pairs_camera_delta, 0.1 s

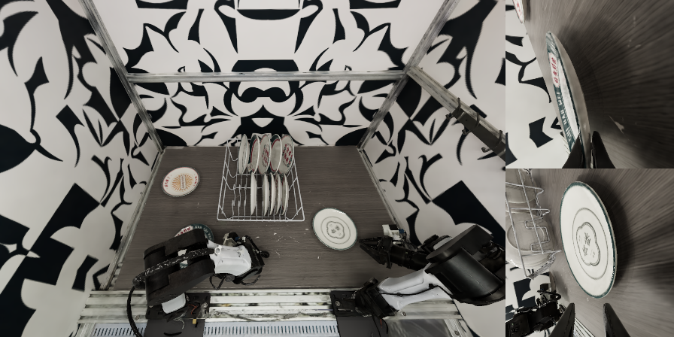R 415 283 728, -68 -7 73, 41 79 46, 25. L -176 325 721, -70 5 71, 49 76 43, 5. Camera 803, 1 -63 -78

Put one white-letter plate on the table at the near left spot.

R: position x=+0 y=+0 z=+0 rotation rx=-0.1 ry=+0.0 rz=+0.0 grip=+1 | L: position x=-5 y=-1 z=+14 rotation rx=+3.5 ry=-1.6 rz=+3.9 grip=-5
